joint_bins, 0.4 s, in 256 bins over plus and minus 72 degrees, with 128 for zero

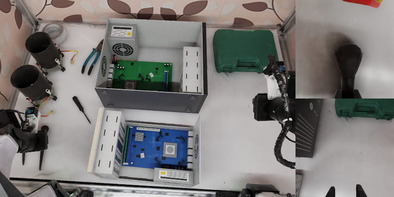R joints -2 60 66 -61 -2 -3, 267 -307 229, 57 3 -82, 4 -100 -1, 24. L joints 31 74 34 -39 7 24, 202 404 23, 24 0 -97, 11 -99 3, 12. Camera -3 1 857, 41 2 -91, 0 -100 -2

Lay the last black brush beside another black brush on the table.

128 128 128 128 128 128 67 128 128 128 128 128 127 0
